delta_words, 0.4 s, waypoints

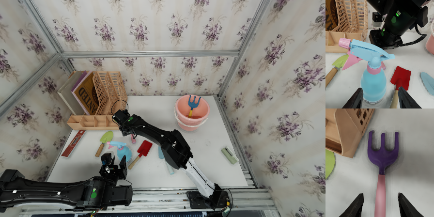R -207 717 430, -23 87 44, 91 3 41, 50. L -213 636 219, 2 31 95, 100 -10 1, 50. Camera 795, 0 76 65, 100 0 0

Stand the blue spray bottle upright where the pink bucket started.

R left 2 down 8 away 4 tipaway 2 cw 2 tipright 1 open 1 L left 9 away 5 tipaway 3 tipleft 5 close 1
